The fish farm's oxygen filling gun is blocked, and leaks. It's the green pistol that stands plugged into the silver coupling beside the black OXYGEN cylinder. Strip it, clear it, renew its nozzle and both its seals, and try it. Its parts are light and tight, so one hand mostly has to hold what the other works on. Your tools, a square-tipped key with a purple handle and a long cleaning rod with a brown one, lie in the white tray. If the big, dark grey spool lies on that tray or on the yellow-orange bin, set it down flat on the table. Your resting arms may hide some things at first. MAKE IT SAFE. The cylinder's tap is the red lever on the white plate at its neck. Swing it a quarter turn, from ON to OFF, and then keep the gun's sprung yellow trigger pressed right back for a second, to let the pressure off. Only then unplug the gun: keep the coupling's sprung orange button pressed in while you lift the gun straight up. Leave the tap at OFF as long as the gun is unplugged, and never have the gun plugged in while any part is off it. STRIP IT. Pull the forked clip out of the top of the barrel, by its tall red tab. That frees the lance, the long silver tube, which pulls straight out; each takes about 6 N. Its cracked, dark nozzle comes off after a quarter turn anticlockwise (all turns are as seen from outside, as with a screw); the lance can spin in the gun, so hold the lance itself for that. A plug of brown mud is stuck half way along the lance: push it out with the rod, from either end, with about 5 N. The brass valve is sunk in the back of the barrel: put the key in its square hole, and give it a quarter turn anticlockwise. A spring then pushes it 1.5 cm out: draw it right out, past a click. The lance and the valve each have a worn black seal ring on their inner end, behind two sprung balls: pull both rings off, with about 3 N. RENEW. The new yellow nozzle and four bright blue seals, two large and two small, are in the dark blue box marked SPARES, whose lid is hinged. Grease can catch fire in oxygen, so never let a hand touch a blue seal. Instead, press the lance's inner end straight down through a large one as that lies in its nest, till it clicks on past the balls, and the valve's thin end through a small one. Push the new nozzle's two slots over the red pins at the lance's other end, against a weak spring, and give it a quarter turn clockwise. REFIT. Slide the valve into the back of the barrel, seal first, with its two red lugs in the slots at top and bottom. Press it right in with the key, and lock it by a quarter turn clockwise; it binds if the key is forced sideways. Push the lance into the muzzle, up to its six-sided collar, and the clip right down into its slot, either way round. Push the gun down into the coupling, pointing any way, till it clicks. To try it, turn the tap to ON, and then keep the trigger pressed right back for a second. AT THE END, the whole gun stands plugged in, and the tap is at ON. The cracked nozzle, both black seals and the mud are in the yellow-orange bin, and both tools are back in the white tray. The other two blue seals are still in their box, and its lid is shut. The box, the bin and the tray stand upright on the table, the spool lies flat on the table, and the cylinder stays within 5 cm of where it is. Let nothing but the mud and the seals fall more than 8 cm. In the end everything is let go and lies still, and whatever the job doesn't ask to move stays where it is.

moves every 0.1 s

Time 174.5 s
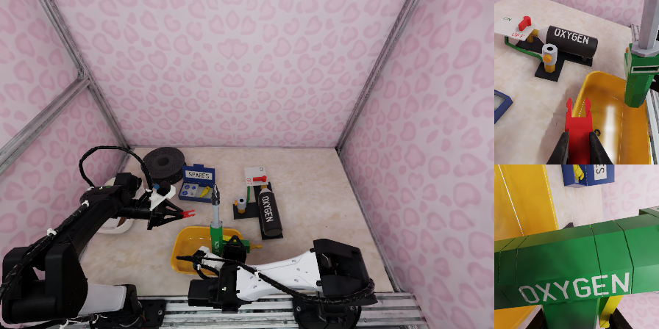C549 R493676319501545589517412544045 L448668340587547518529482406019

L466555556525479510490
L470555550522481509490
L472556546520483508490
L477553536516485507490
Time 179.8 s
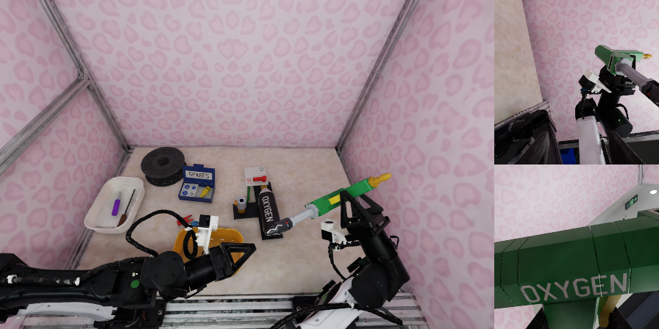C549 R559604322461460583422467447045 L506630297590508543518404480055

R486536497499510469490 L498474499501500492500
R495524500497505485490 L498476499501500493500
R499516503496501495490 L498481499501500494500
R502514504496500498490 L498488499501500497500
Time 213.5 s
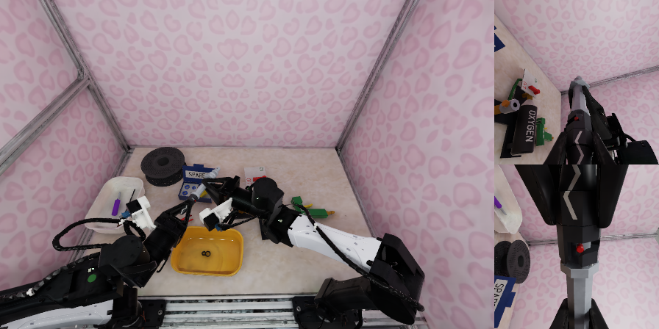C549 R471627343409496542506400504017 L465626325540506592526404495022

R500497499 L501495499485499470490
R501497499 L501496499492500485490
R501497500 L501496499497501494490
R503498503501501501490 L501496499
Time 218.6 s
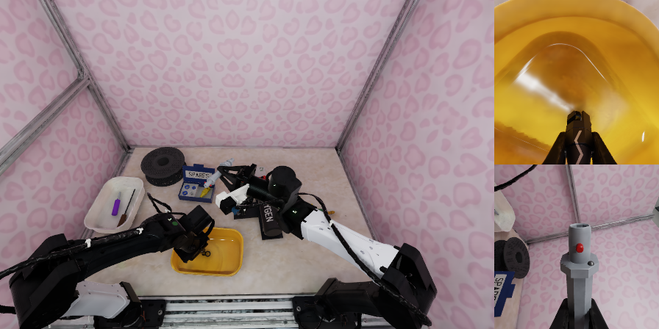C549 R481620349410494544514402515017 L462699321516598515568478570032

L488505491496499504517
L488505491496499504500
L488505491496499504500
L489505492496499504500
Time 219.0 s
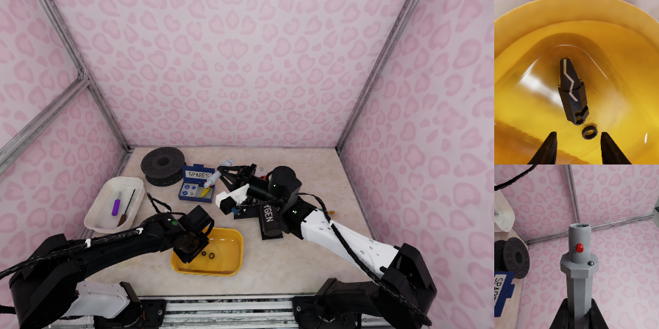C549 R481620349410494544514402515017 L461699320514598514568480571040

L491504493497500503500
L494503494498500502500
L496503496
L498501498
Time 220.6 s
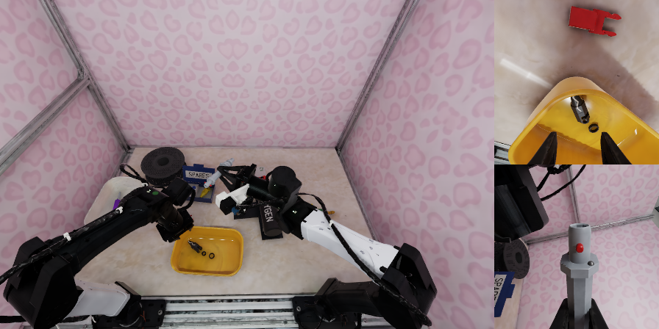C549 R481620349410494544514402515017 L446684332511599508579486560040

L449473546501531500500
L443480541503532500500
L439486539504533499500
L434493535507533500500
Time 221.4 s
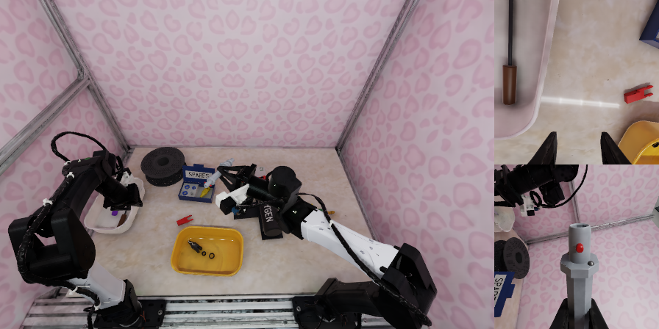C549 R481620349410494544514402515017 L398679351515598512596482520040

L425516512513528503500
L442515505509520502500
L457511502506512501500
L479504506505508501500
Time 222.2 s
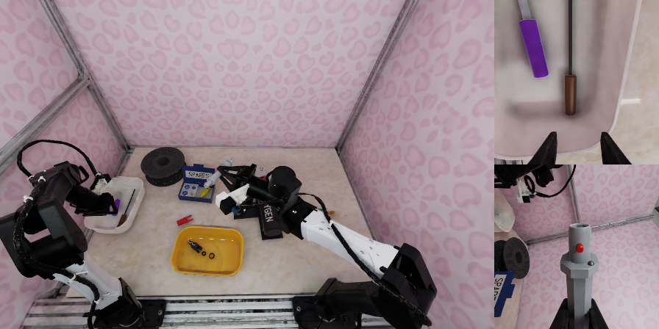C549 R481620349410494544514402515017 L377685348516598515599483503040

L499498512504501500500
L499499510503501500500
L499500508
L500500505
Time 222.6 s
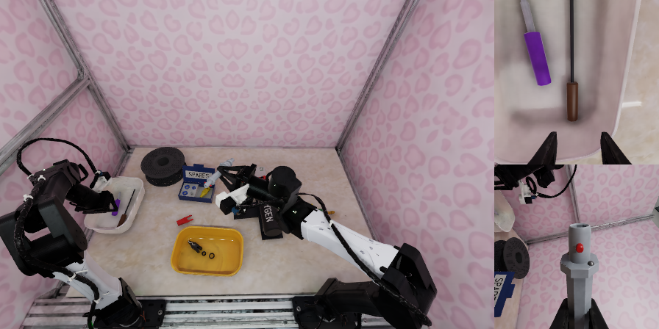C549 R481620349410494544514402515017 L376685350516597517599483502040

L501500502
hold
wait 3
L497510505502500501500
L494520511505500503500
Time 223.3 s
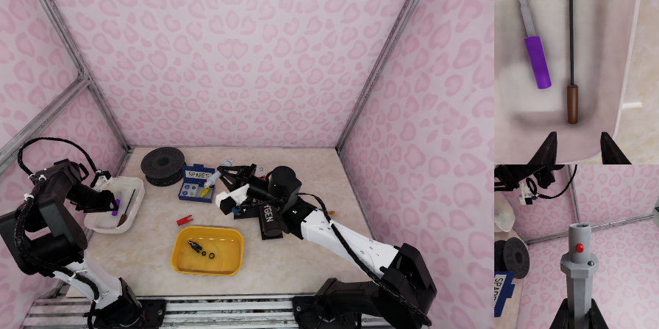C549 R481620349410494544514402515017 L376685352515597519599484501040

L496536510504500502500
L500549506
L503549503
L504544502500499500500
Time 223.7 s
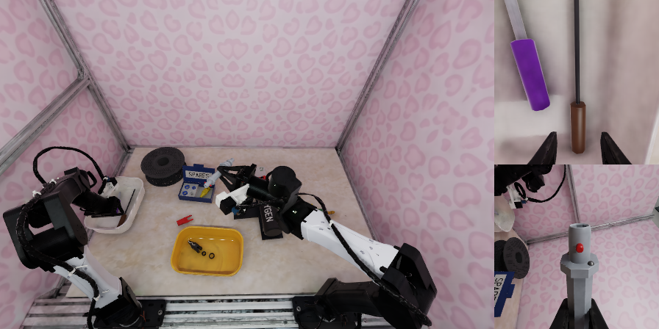C549 R481620349410494544514402515017 L376698353516597519599484500040

L503533501500499500500
L503527500
L503519497498499499500
L504513493497498498500
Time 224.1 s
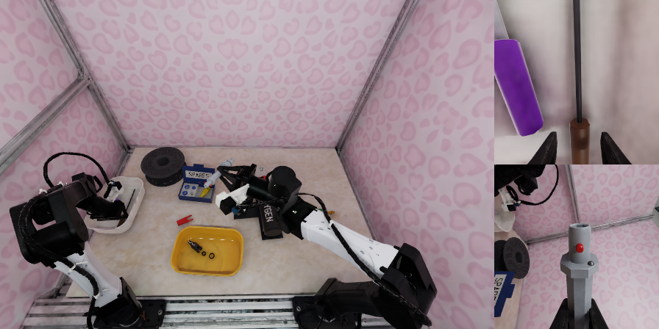C549 R481620349410494544514402515017 L377705354516597520599484499040

L504509493497498498500
L504507493497498498500
L504507493497498498500
L504507493497498498500
L504507493497498498500
L504507493497498498500
L504506493497498498500
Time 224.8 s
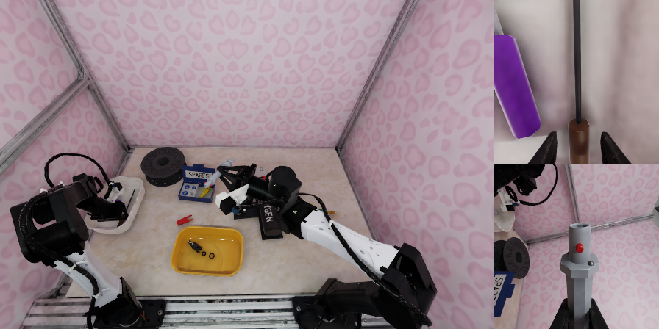C549 R481620349410494544514402515017 L378706353516597518599483500040

L503505494
L501502497499499500460
L501501498499500500460
L500500499500500500483
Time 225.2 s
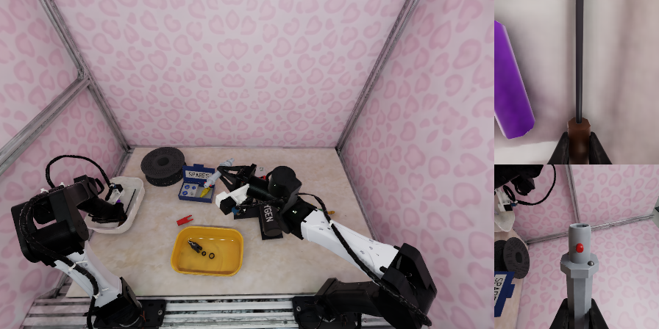C549 R481620349410494544514402515017 L378707352517597517598482502018

L499499500500500500484
L499499500500500500484
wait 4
R497515494486497499490 L503492495498501499490
R492531487473494499490 L506484489495501498490
R486550474454490499490 L505466487494502499490
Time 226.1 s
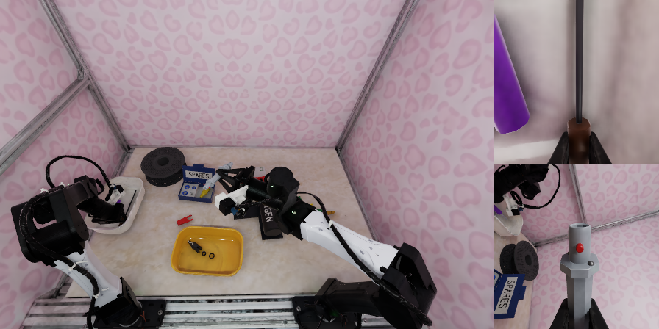C549 R480625347410500543513405528017 L380706350519597513598480502018

R482563463441488499490 L501449489496503501490
R480565455433485500490 L498434494500511511490
R478562452430484501490 L498425495503518519490
R477559453429483502490 L508425490504533530490
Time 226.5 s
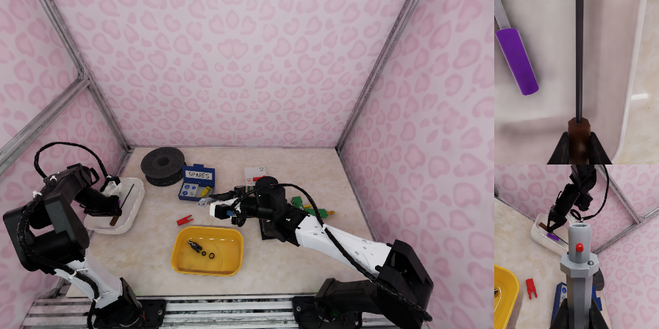C549 R474642335405520524506436577017 L380689350512598512599488492018

R476558453428482503490 L516427486503544539490
R478559454429483502490 L524429482503551545490
R479555456430484502490 L526429481503552548490
R484541466446488501490 L526432478503551549490
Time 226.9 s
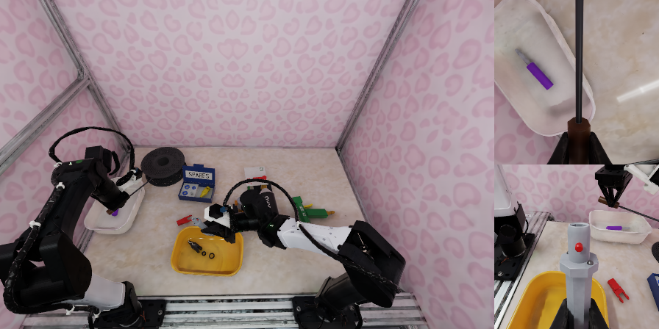C549 R467665323405530495495501600017 L393666348482596522578527443018

R488529475461491501490 L526434478503550550490
R494510486479494502490 L527435478504549550490
R497501492491496502490 L528434478506548551490
R499497495496497502490 L530435479507547551490
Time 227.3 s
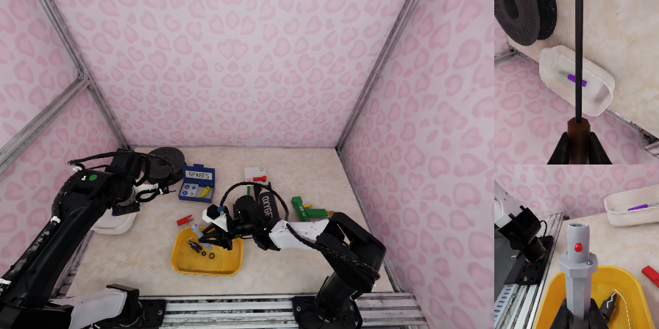C549 R465671320405529486493523597017 L409648342463581545514553416018

R500498495498497501490 L532434480508547551490
R500498495498497501490 L536433483509547551490
R500499495498497501490 L540430487511547550490
R500499495498497501490 L544428487513547547490
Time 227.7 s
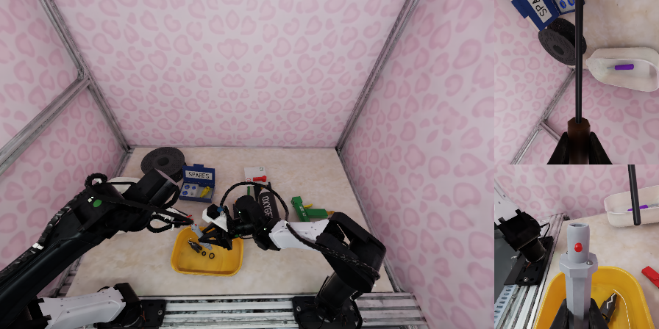C549 R465671320405528486493523597017 L429632336468562572442547434018

R500499495498497501490 L546428487514546545490
R500499495498497501490 L541439490514536534490
R500500496 L536452493514527524490
R501500497 L521476495511514512490
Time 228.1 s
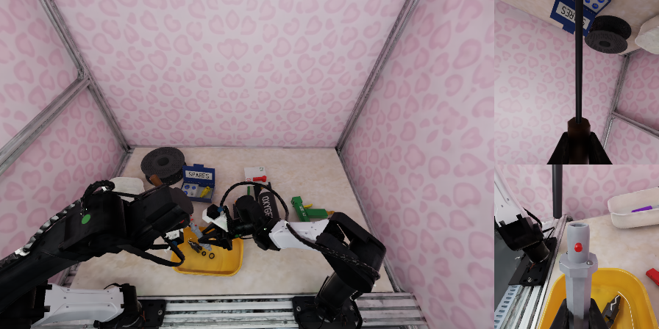C549 R465670319405527484491525596017 L447618332488549586408527472018

R501501499 L511492497509505504490
R501502500 L503495500507499500490
L498494502507498499490
R500502501 L496489503507497497490
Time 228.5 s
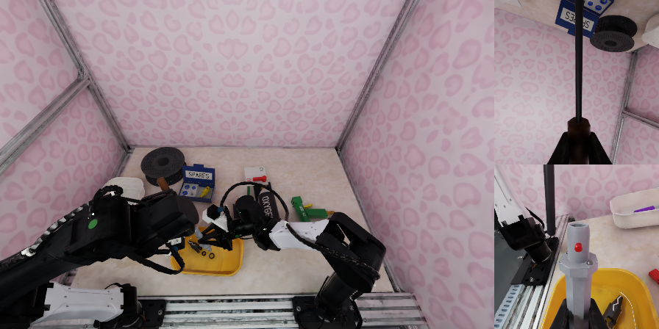C549 R465670319405527483490525596017 L450620331490548587406523476018

R500502501 L495489503507497497490
L495488503507497497490
L495488503507497497490
L496489503507497497490
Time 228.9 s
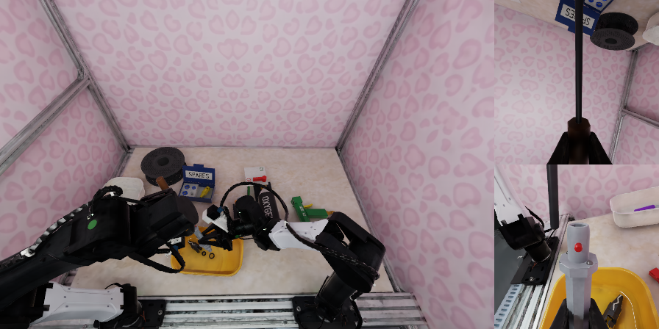C549 R465671319405527483490525596017 L449619331490546588406524476018

L497491502505498498490
L498495502503498499490
L499498501
hold
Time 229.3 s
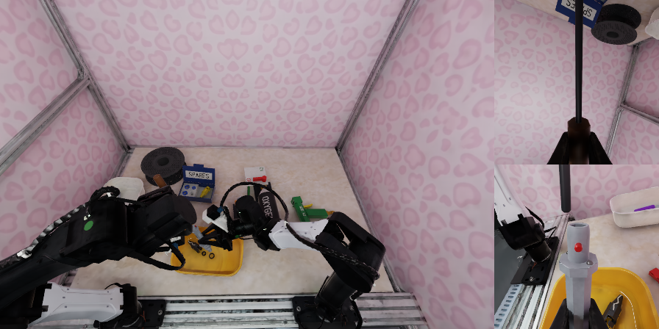C549 R465671319405527483490525596017 L448617332488543590407526475018

hold
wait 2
L498502502499499501490
L495503504499497501490
L495503503
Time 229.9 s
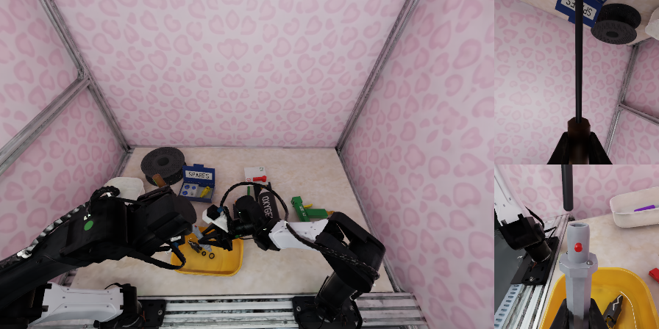C549 R465671319405527483490525596017 L448617332488542590407527475018

L497503502
L499503501
L499503501
L499503501
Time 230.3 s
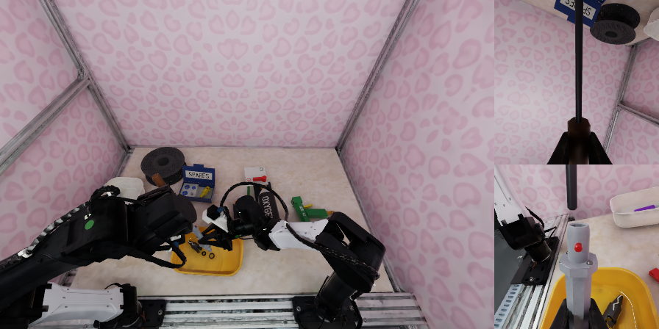C549 R465671319405527483490525596017 L448617332487542590407527474018

L498503501
L498503501
L499503500
L500502500
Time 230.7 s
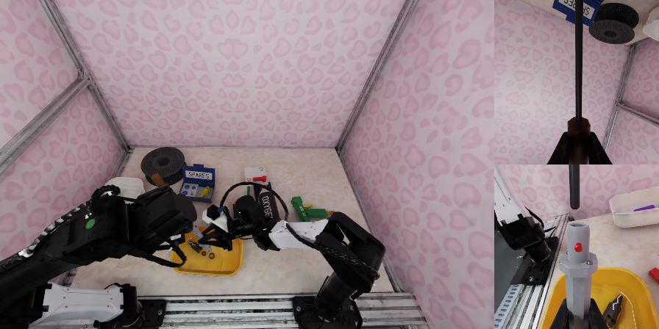C549 R465671319405527483490525596017 L447617332486543589408527473018

L500502500
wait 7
R499498500
R498496500501500501490
R496492502
R495488503502500502490
R494485504503500503490
R493482504503500504490
R493482504503500504490
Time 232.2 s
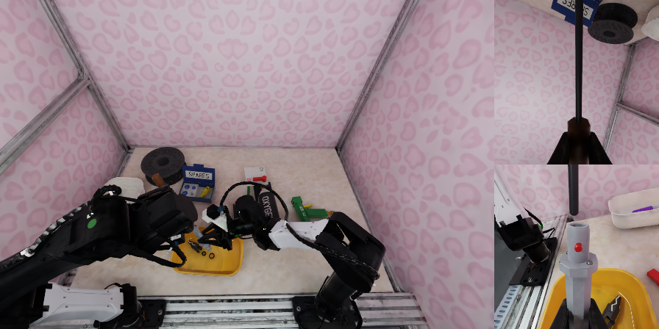C549 R465670319405527484491525596017 L447617332486543589407526473018

R493483504503500503490
R494485503503499503490
R494486503503499503490
R495487502502499503490
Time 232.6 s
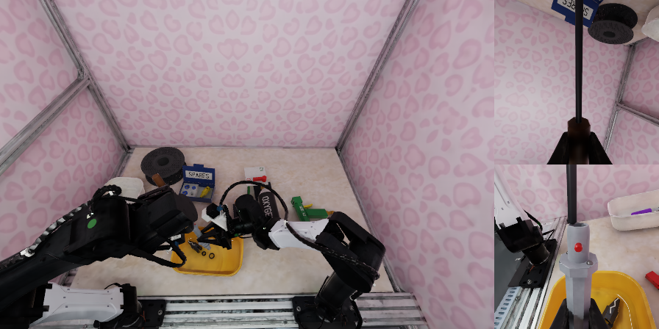C549 R465669320405526484491524597017 L447617332486543589407526473018

R495487502502499503490
R495487502502499503490
R496488501503499503490
R497489501503499503490 L503501500
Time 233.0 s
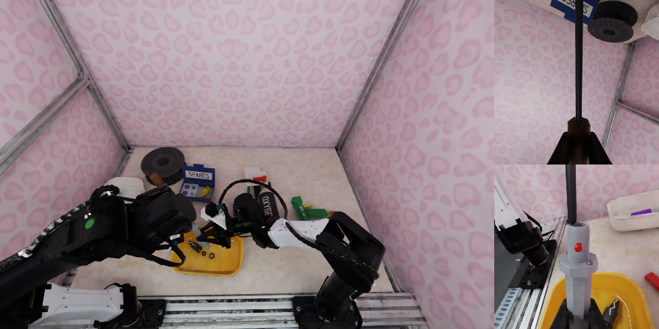C549 R464669320405527484491524597017 L446617332485542590408527472018

R497490500503499503490 L504502500
R497491500502499503490 L504502500
R498491500502499503490 L504503500
R498491500503500503490 L503503500
R498491500502500503490 L503502500
R498491500502500503490 L503503500
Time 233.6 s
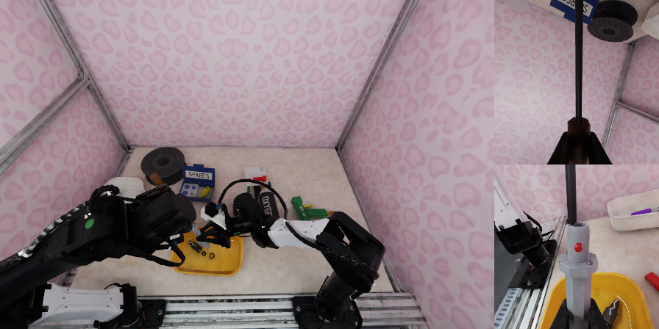C549 R464669320405527484491525596017 L446617332485542590407526473018

R498492500502499503490 L503502500
R498492500503499503490 L502502499
R498492500503499503490 L502501500
R498492500502500503490
R498493500502500503490
R499493500502500502490
R499493500502500502490 L501502499
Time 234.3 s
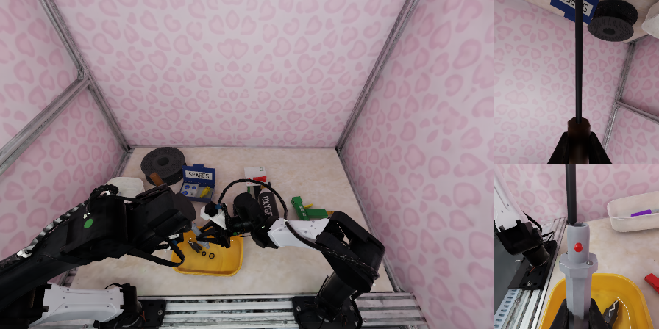C549 R464668320405526484491524597017 L446616332485542590407526473018

R499494500 L501502499
R499494500 L501502499
R499494500 L501502500
R499494500 L500502500
R499494500
R500494500 L501502500
R500494500 L502502500
R500495500 L502502500
R500495500 L502502499
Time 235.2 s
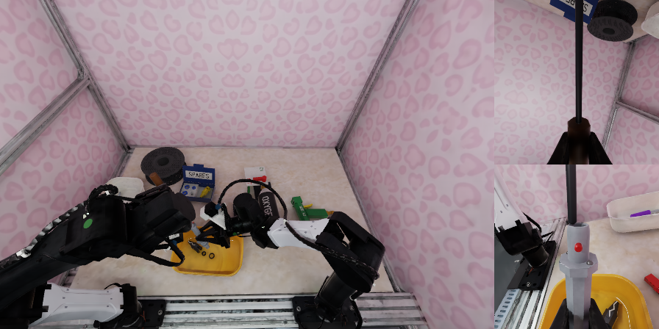C549 R463668320405526485491524597017 L446616332485542590408526473018

R500495500 L501502499
R500495500 L501502500
R500496500 L501502500
R500496500 L501503500
R500496500 L502503499
R500496500 L502503500
R500496500 L502503500
R500497500 L502503500
R500497500 L502503500
R500498500 L502504500
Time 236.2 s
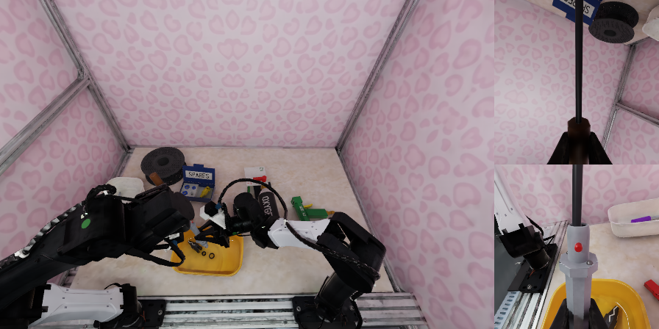C549 R463664320404522485489520597017 L447616332487543589408528473018

R501502501 L500503500
R500500500500500500490 L500500500500500500490
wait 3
R501504499498499498490 L501502499
R503507497497499496490 L502504498500500499490
R504509496495498495490 L503507498
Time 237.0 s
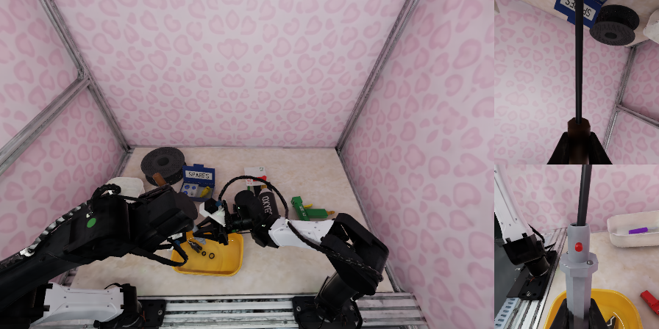C549 R462661320403521485489519598017 L448617333487543589408528473018

R506511494493497494490 L505510497501499498490
R507512494493497493490 L505512496
R508512495492497492490 L506512496
R508512497493498492490 L505511497
